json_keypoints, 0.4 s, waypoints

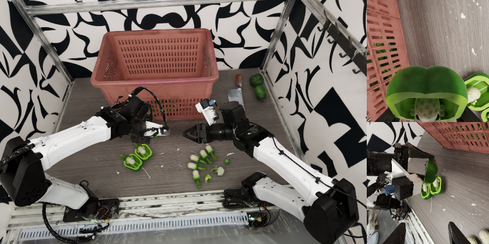R 196 -86 210, 30 84 -45, 49 -54 -68, 51. L 268 77 140, 43 -25 -87, -86 18 -48, 66. Camera -186 -45 841, 57 -3 -82, -7 -100 -2
{"right": {"points": [160.5, -186.8, 264.2, 178.5, -66.5, 234.7, 213.7, -104.8, 185.9]}, "left": {"points": [216.3, 106.3, 243.7, 231.4, 84.5, 119.1, 304.9, 69.3, 160.0]}}

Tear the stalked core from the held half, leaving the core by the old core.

{"right": {"points": [159.5, -187.3, 263.4, 177.5, -66.9, 234.5, 213.3, -105.1, 185.9]}, "left": {"points": [218.0, 107.2, 243.7, 241.4, 45.9, 135.1, 298.6, 104.4, 145.7]}}
